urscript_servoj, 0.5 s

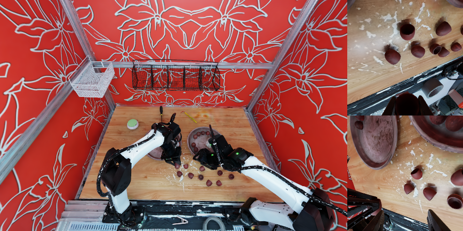R joints 37 72 53 -37 -16 60, 225 -74 147, 26 55 -80, -22 -77 -60, 51. L joints -36 103 85 -71 28 -30, 215 40 128, -28 -39 -88, -6 -91 42, 29. Camera -92 60 861, 66 0 -75, 1 -100 1
servoj([0.6448, 1.2487, 0.9299, -0.6477, -0.2838, 1.0436]) # right
rq_move(121) # right
servoj([-0.6255, 1.7984, 1.4751, -1.2431, 0.4961, -0.5237]) # left
rq_move(180) # left

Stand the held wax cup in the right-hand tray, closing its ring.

servoj([0.7430, 1.1768, 0.8171, -0.3875, -0.2323, 1.2804]) # right
rq_move(118) # right
servoj([-0.5837, 1.8616, 1.5265, -1.2420, 0.6389, -0.9567]) # left
rq_move(194) # left
